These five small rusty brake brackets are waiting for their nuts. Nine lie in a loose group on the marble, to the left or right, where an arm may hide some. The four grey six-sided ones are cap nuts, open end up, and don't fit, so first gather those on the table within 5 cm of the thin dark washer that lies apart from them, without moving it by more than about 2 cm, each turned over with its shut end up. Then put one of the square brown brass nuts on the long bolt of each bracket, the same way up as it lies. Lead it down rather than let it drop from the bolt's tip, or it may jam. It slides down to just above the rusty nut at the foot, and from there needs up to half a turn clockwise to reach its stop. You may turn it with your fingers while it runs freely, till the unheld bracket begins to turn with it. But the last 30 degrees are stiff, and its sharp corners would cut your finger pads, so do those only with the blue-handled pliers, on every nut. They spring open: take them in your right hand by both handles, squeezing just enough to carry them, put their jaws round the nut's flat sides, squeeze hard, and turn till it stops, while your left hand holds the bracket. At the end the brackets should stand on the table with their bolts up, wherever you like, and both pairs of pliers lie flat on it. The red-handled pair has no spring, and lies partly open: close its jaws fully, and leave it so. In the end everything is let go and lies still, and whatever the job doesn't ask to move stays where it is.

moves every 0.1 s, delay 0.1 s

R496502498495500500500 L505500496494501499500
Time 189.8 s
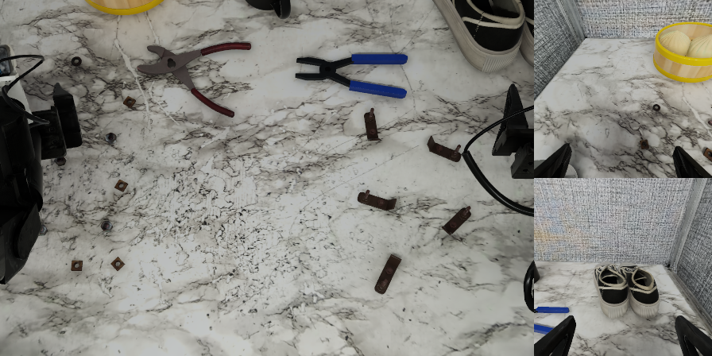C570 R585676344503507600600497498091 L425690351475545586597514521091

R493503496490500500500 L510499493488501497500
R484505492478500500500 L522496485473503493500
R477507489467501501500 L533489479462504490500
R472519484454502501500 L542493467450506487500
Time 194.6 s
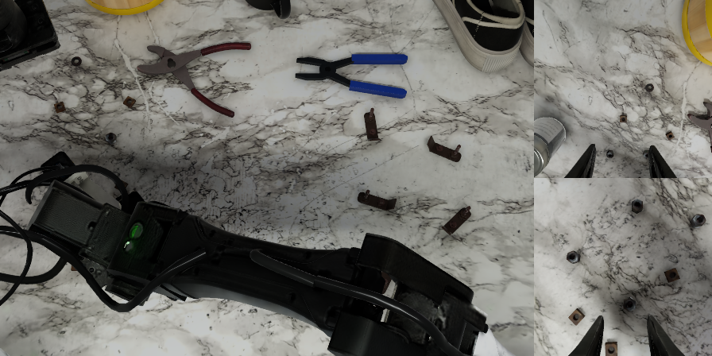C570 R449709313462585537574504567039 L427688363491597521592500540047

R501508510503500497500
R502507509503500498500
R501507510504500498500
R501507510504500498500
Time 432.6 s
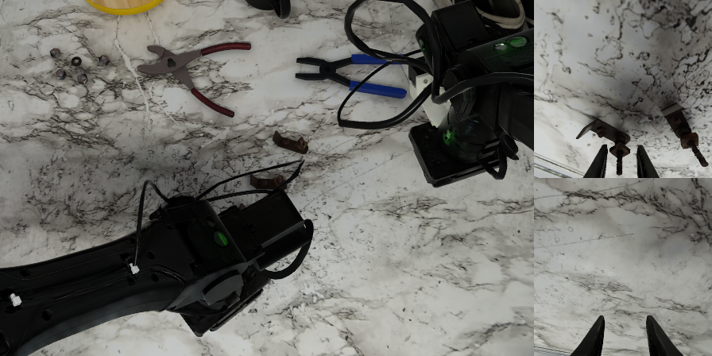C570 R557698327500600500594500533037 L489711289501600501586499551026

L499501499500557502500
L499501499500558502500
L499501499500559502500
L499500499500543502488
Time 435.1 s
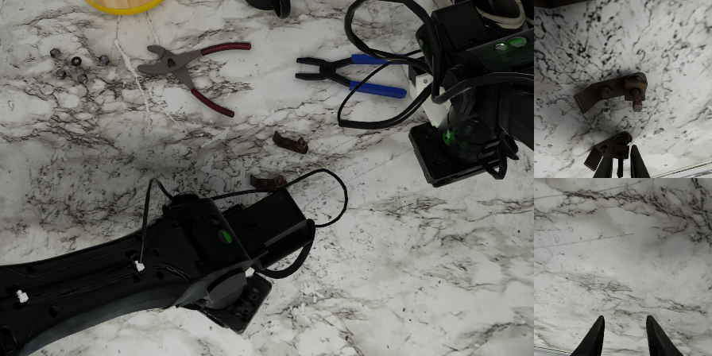C570 R557698327500600500594500533037 L490712290499600500583500444015

hold
hold
hold
hold
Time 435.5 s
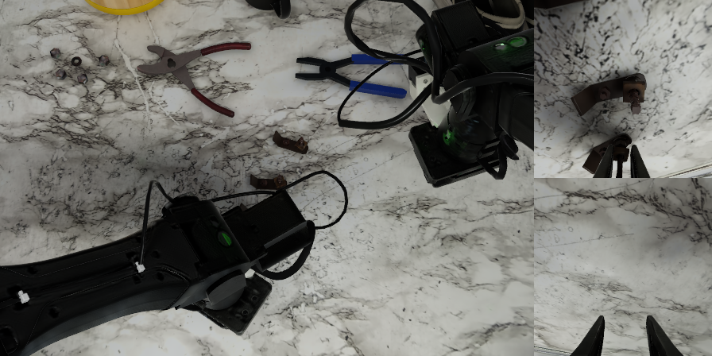C570 R557698327500600500594500533037 L490712289500600500583500444015

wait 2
L500499500500514500500
L500499500500529500500
L500500500500541500500
L500499500500548501500
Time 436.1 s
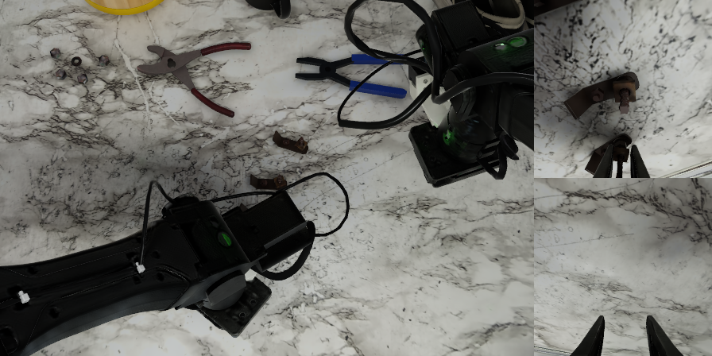C570 R557698327500600500594500533037 L490712289500600500571500429015

L500499500500536500500
L500499500500523500500
L500499500500512500500
L500499500500506500500
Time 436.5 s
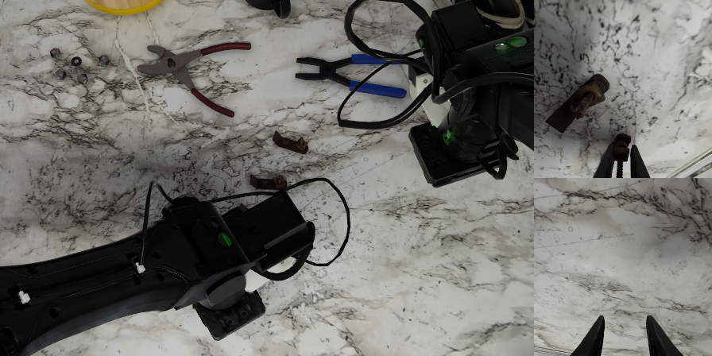C570 R557698327500600500594500533037 L490712289499600500548500412015

L500499500500504500500
hold
hold
hold
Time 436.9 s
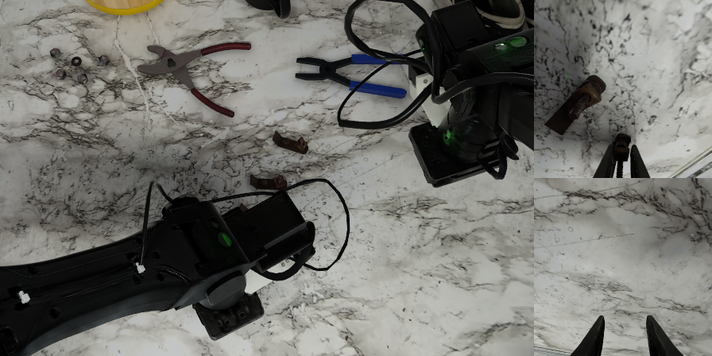C570 R557698327500600500594500533037 L489712289499600500544501410015

hold
R497500507501495502540 L500499499500499500506
R493500515501489505540 L500499499500499500506
R485500533503475513523 L500494500
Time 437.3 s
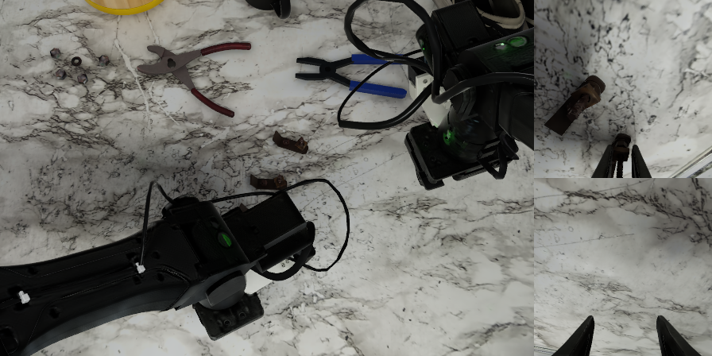C570 R557698328499600500593501536076 L490712289499600500544501410020

R478501548505463520500 L500489500
R471501559510452525500 L500477501499500499500
R466501562514445527500 L502466503
R463499562520442528500 L506464518496506493516
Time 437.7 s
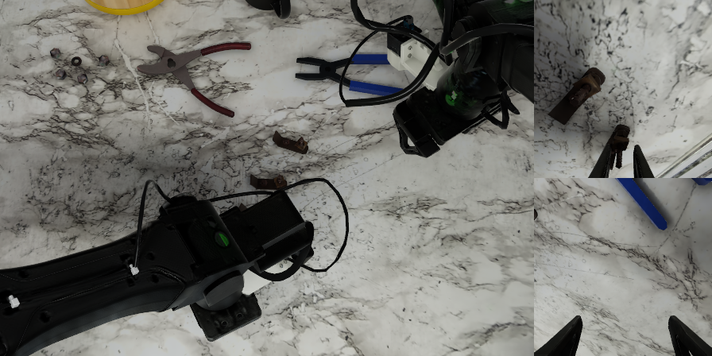C570 R552699346480598502573514567079 L489708289499600500544501410020

R461498560524441529500 L508469531491512489516
R465502552525447526500 L510482554486523480509
R467507545524454523500 L515494568483533473500
R474516528517467517500 L521503575488541464500
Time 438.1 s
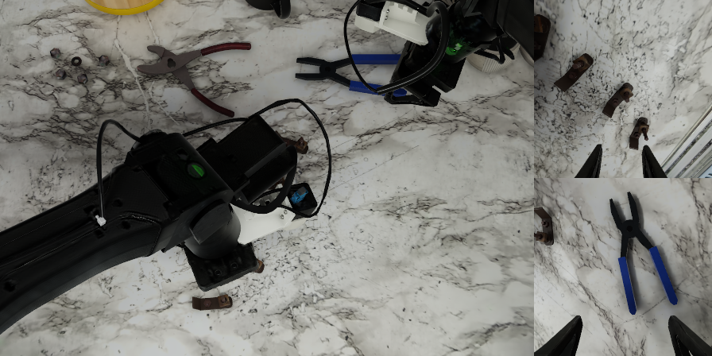C570 R544701365455589506528507596079 L492698307515599493532488406035

R479523517511478513500 L526504575494545455500
R486522507506487509500 L529499571505545449500
R490518505504492507500 L532494571512541445500
R492514502503496505500 L529493554514533452500
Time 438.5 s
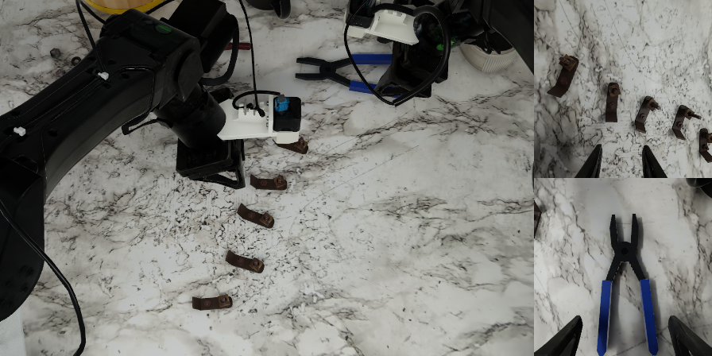C570 R540708370448585506511500599079 L496701334547586480490482402035

R494514500501497504500 L525493540513525460500
R495514497499498504500 L519493518508516473500
R495512497498498504500 L515494508504510482500
R495510495497499504500 L511496502501505488500
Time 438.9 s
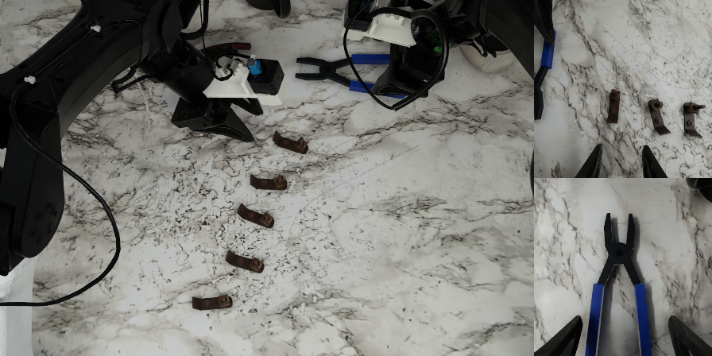C570 R540710371447585508510497599079 L500700344565573478469499405035

R496509494497499503500 L508499503499503491500
R496508494497499503500 L506501502498501493500
R496508494497499503500 L505502502498501494500
R496507493497499503500 L504503502497500495500
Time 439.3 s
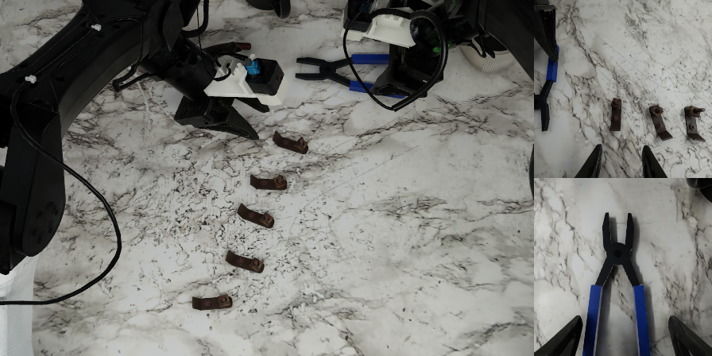C570 R539711371447584508509497599079 L502699343567570477466501406035

R497507494497499503500 L503502502498500497500
R498505496 L502500501
R498502499 L500498501
L500498501
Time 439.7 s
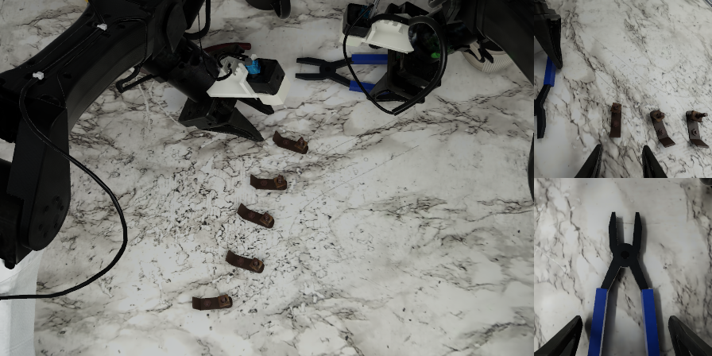C570 R538713370445583505509500600079 L503700343569568475465500406035

hold
hold
hold
hold
hold
R501500500
R501501500
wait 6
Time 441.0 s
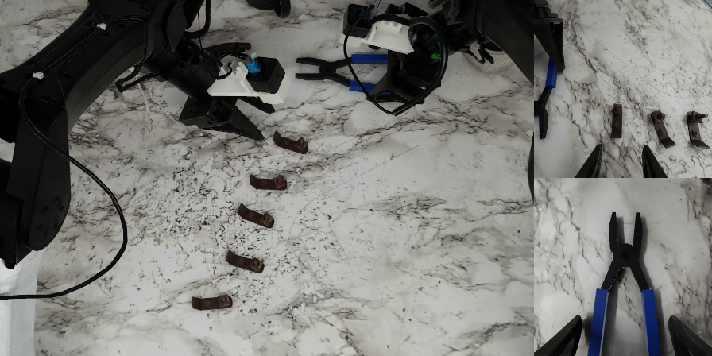C570 R539713370444583505509500600079 L503700344569567475465501406035

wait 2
R500500500500501499475 L501504505502499500500
R500500500500501499475 L504508509503499499500
R500500500500501499486 L508515511504499499500
L511522510503499499500
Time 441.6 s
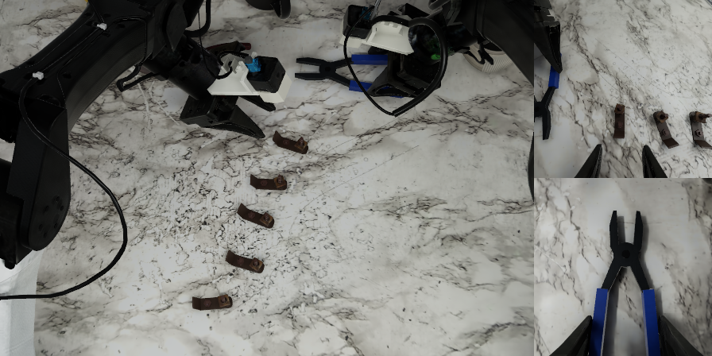C570 R539713370444583505509500600059 L503700345570567477466504406035

L512527503
L511529498
R501500499499501499506 L510526492
R501500497 L510522491498501501500
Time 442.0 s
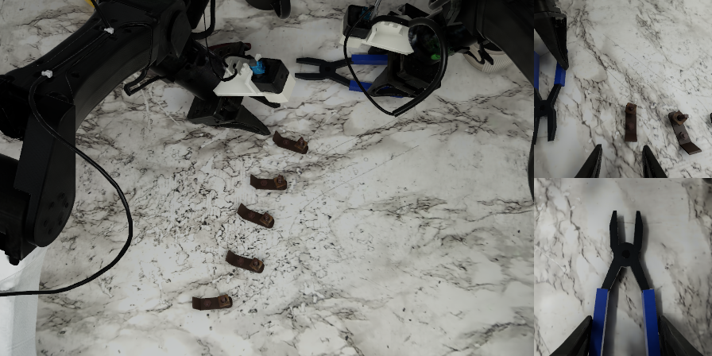C570 R539713370444583505509500600059 L505705347571567480467506406035

R502496494497501499500 L507518494
R502491491495501499500 L504515495
R501478500499502499500 L502513496
R500464507502503500500 L502512495
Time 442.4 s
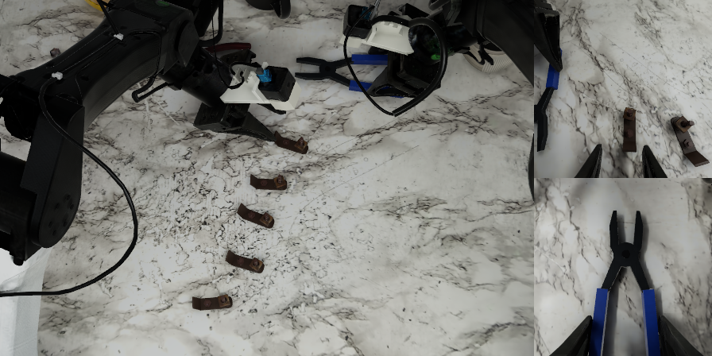C570 R539713369444583505509501600059 L507706346571567479466507406035

R497453512507508502500 L502512495
R494444516512512504500 L502512495
R492449496512517505500 L502511495
R491457478511520506500 L501508495
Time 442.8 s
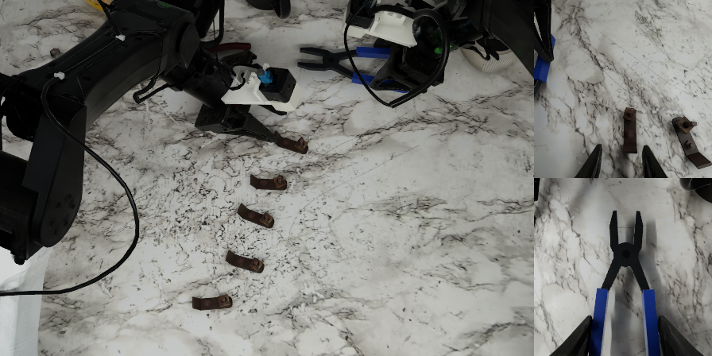C570 R540705369446583512520499598059 L507708346571567478466505406035

R488470462509523507500 L501504497
R485475462510524507500
R485477465511525507500
R487477467512526507500
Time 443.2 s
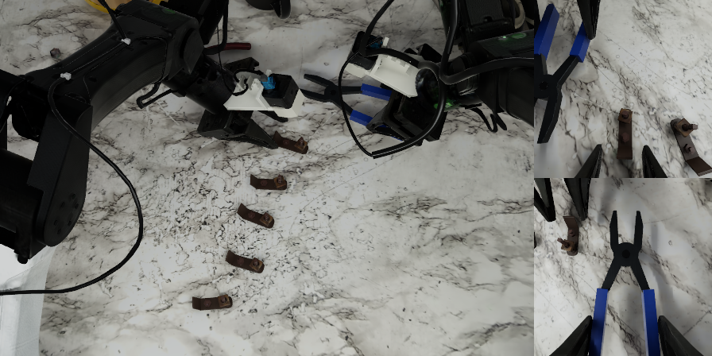C570 R538705347449583522540501592059 L507709345570567478466504406035

R486478467512521507500
R486481466511517507500
R487484480509512506500
R489488492508509504500
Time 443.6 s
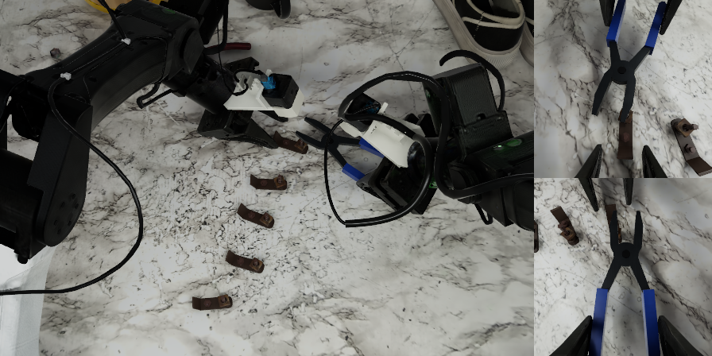C570 R535705328452582531553499585059 L507709345570567478466504406035

R491491506507506503500
R493493511506504502500
R494491513505502503500
R494491513505501503500
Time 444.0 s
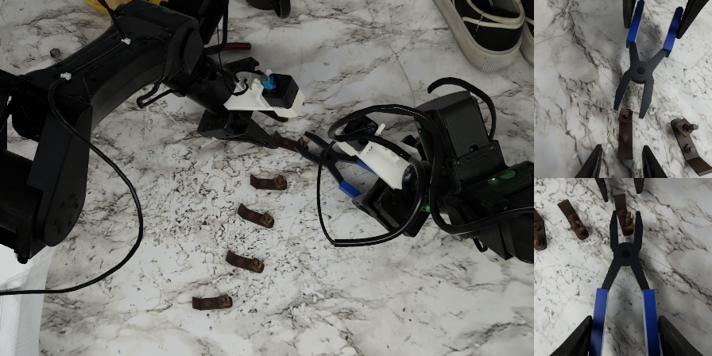C570 R535707327454582534557499582059 L507709345570567478466504406035

R493492511505501502500
R493492511505500502500
R493491511505500502500
R493491511505500503500
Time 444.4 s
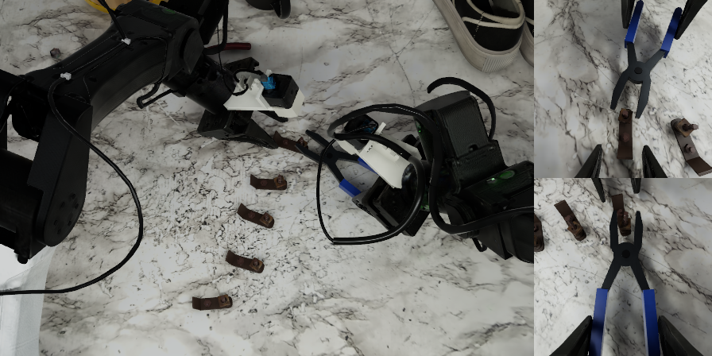C570 R535707327454582534558499582059 L507709345570567478466504406035

R493490511505500503500
R493490511505500503500
R494491510505500502500
R495492508504500502500
R496493506503500501500
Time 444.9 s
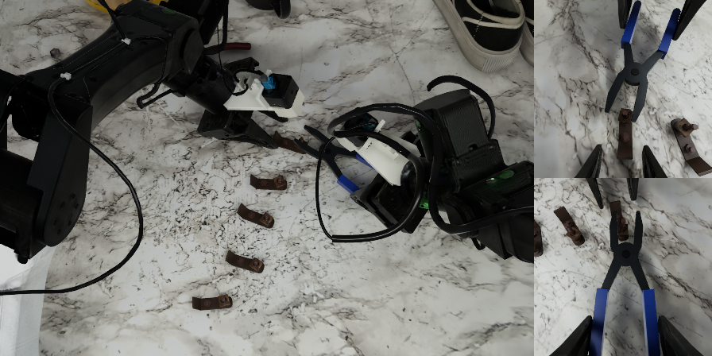C570 R534706328453580536558498581059 L507709345570567478466504406035

R497495505
R498496503
R499498502
hold
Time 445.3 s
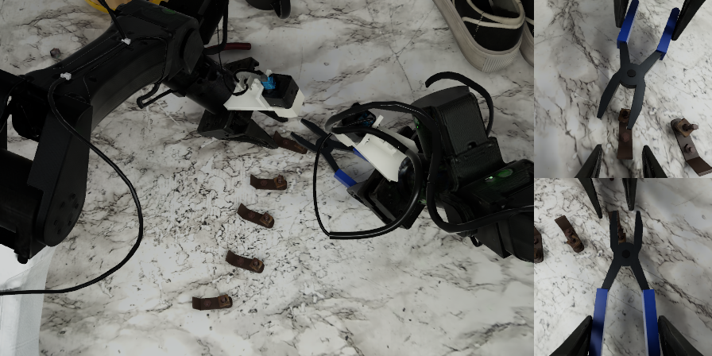C570 R533705329452579538558496581059 L507709345570567478466504406035

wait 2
R500500499 L500501500
R499500499 L499503500
R499500499500499500500 L499505499499500501500
R499500499 L499507500
R499500499 L499508500498500501500
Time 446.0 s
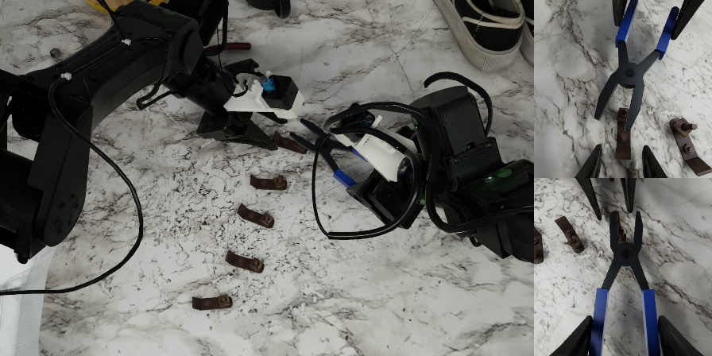C570 R533705329452579538558496581059 L507710345570568477466503406035

L499509500
L499510499
L499511499
L499511499
L499511499
L499510499
L500510499
L500509500
L500505500
hold
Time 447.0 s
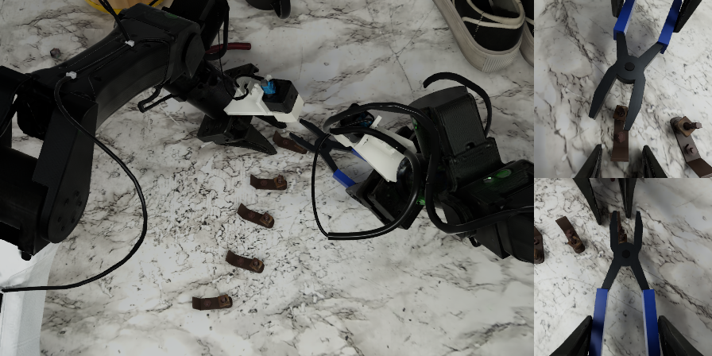C570 R533705329452579538558496582059 L507713344569568476466501406035

L501498502
L500498501
L500498501
L500498501
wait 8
R500503499499500500500
R501507498497500499500
R501511497496500499500
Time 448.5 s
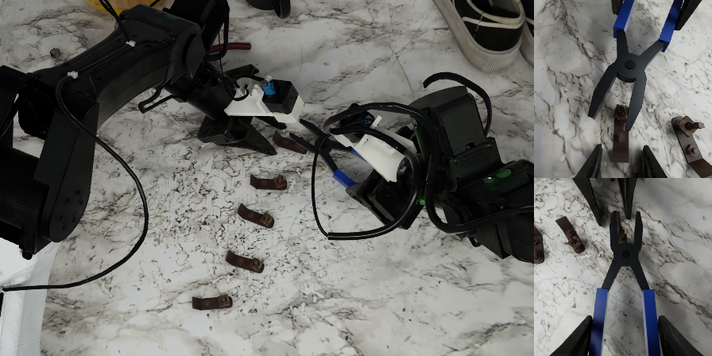C570 R533705329452580537558496582059 L507713344569568476466501406035

R501514497495500498500
R501512497496500498500
R501510497496500499500
R501507498
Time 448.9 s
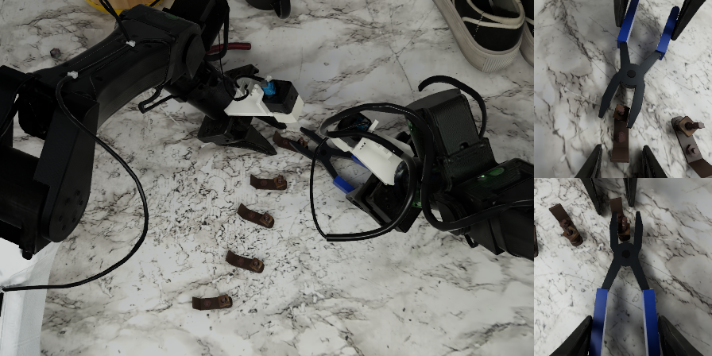C570 R533709328454582534558499582059 L507713344569568476466501406035

R501506498
R501505498
R501503499
R501503499
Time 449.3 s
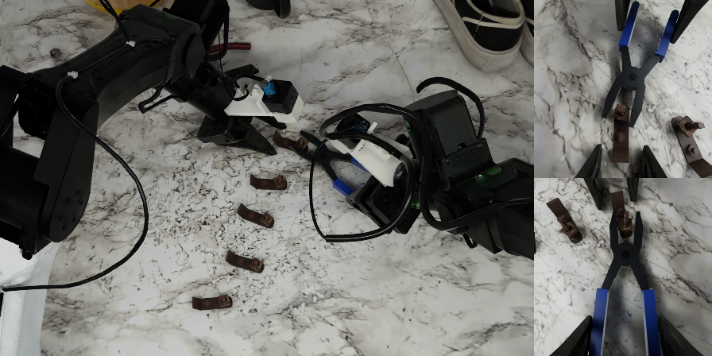C570 R533710328454582533557500582059 L507713344569568476466501406035

R501503499
R501503499
R501502499
R501502499
R501502499
R501502499
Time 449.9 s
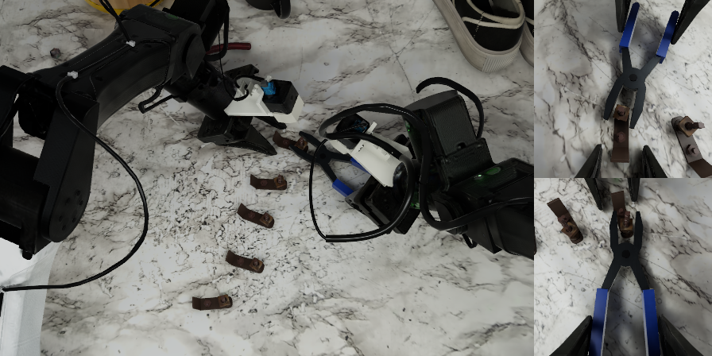C570 R533710328454582533557500582059 L507713344570568476466501406035

R502502499
R502502498
R501502498
R501502498
hold
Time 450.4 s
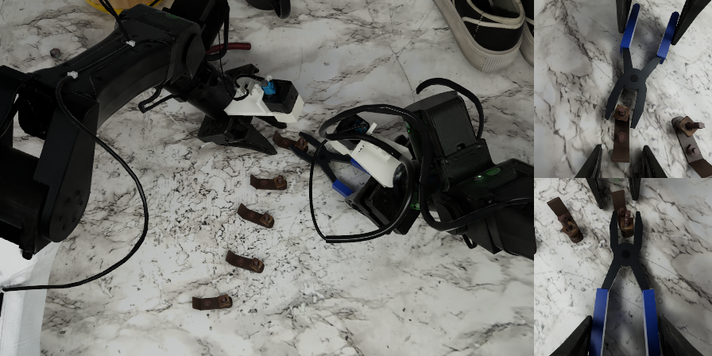C570 R533710328454582532557500582059 L507713344570568476466501406035

hold
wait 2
R500500500500500499490 L500500500500500500465
L500500500500500500465
L500500500500500500485
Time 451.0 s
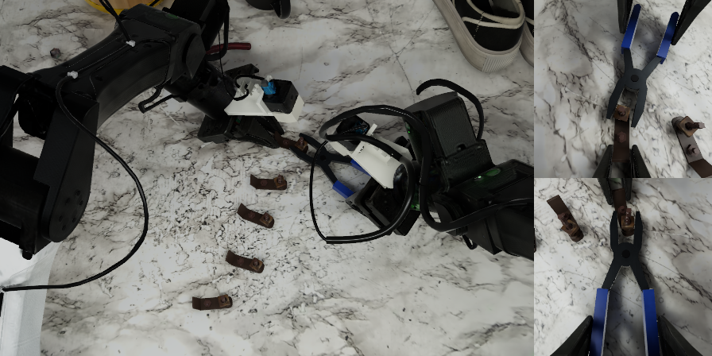C570 R533711328454583532557500582055 L507713344570568476466501406014

R501500501500500499478 L500500500500500500487
R501500501500500499478 L500500500500500500487
R500500500499500499485 L500500500500500500487
R500500500499500500487
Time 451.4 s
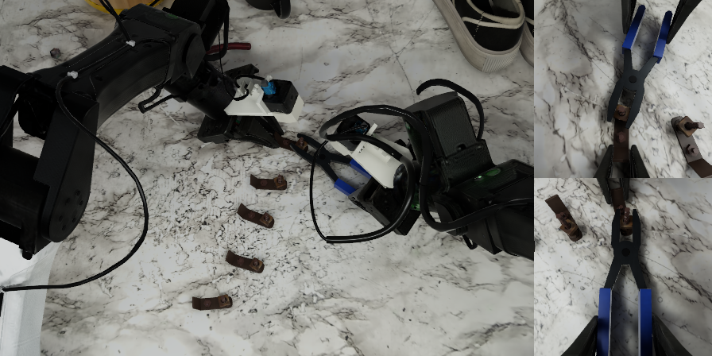C570 R533711328454583533557500582047 L507713344569568476466501406014

R500500500499500500487
R500500500499500500487
R500499501499502500490
R501499503500504500490
R502499505500508500490
R502499506500513500490
